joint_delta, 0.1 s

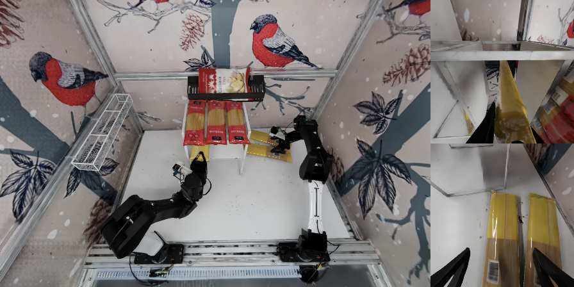R joints -9 154 150 -80 -42 -85, 535 -276 89, 17 66 -73, 98 -22 3, 94. L joints -41 83 27 60 -35 -88, 356 127 237, 100 -8 4, -4 0 100, 26. Camera -118 58 900, 64 0 -77, -1 -100 -1

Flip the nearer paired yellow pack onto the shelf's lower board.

R492520502501504508500 L506514509495453485474
